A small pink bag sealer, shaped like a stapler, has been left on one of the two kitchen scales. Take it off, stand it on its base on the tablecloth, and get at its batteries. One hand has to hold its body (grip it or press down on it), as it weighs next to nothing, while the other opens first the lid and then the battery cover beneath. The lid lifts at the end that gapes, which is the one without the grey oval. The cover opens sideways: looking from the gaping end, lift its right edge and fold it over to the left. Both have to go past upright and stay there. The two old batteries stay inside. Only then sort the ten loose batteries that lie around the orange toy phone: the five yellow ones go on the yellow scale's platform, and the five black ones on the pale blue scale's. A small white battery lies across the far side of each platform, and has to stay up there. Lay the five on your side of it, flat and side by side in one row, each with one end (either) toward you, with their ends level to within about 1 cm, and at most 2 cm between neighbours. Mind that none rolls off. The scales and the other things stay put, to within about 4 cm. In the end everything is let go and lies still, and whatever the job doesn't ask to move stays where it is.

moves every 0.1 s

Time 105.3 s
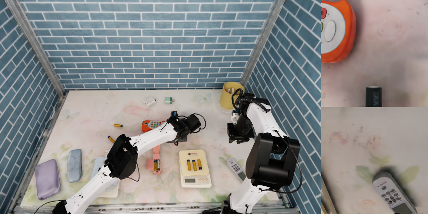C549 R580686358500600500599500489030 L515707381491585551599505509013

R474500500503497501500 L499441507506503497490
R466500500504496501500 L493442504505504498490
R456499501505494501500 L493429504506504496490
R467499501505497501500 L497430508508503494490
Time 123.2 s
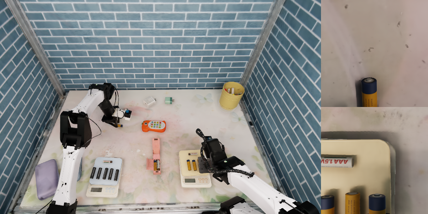C549 R549704342497587550600500505013 L440713401524597493484497401029

R502514499 L502515505
R502511498 L502509504
R503510496 L501507502501499500493
R503510495 L501507500500499500493
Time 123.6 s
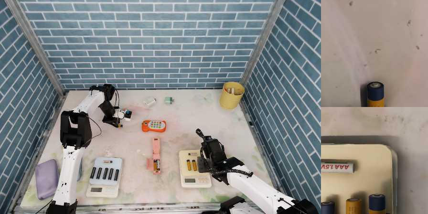C549 R549704343497586552600500505013 L440715402524597495484499401025

R503511494497500499490 L501506499
R504511493497500499490 L501503500
R503509494 L501502500
R502505497
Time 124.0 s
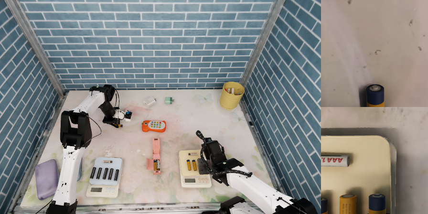C549 R550707342498587550600500505013 L440716402524597495485499401023

L501501500499499500477
L501501499499499500476
L500501499499500500487
L500501499499500500487
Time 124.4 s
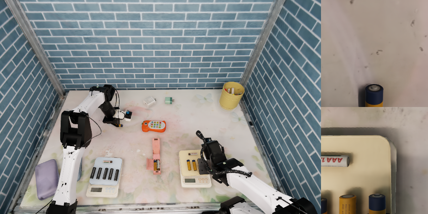C549 R550707342497587550600500505013 L440716402524597496485499401013

L500501499499500500487
R500500499500500500514
R500500499500500500506
hold
hold
